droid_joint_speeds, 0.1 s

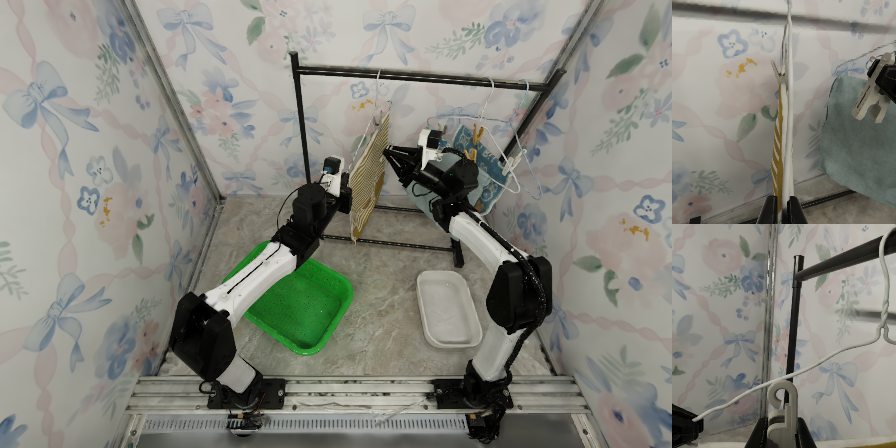R joints 13 107 92 42 -46 15, 484 -70 450, 44 84 30, 87 -48 7, 13. L joints -33 89 77 14 -7 0, 441 45 397, 90 -44 2, -44 -90 1, 4. Camera -119 76 893, 63 -1 -78, 0 -100 1

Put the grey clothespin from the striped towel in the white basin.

[-0.09, -0.60, -0.44, -0.59, 0.08, -0.18, 1.00, 0.00, 0.00, 0.00, 0.00, 0.00, 0.00, 1.00]
